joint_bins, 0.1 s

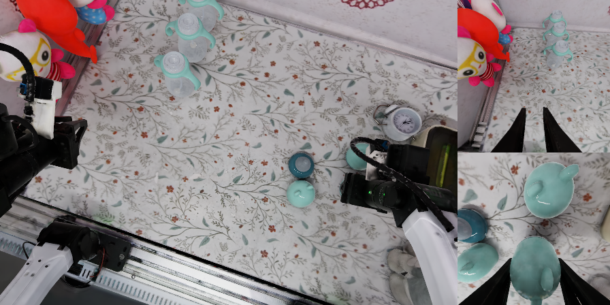R joints 6 96 61 -45 -1 -1, 324 -269 63, 18 3 -98, 12 -99 0, 66. L joints 9 46 53 -53 3 3, 236 333 237, 71 6 -71, 8 -100 0, 27. Camera 156 7 762, 22 6 -97, 31 -95 1

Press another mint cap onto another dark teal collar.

129 130 125 132 128 129 69 128 128 128 128 128 128 77
